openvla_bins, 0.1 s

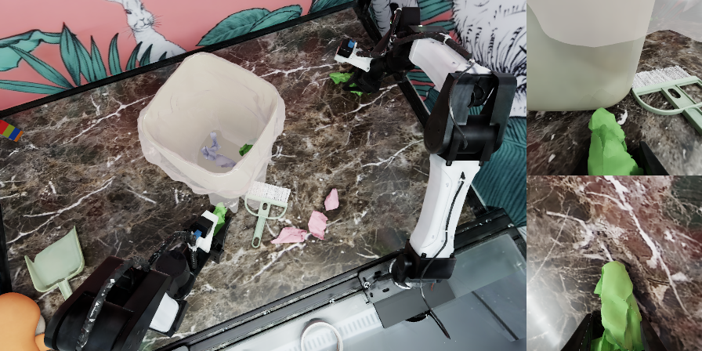R 239 -264 844, -52 6 85, 33 -90 27, 38. L -103 106 737, 46 -70 55, 88 46 -14, 35. Camera 750, 0 -28 -96

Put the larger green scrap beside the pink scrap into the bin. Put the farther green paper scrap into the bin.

129 127 124 129 128 128 85 125 132 123 129 128 129 76
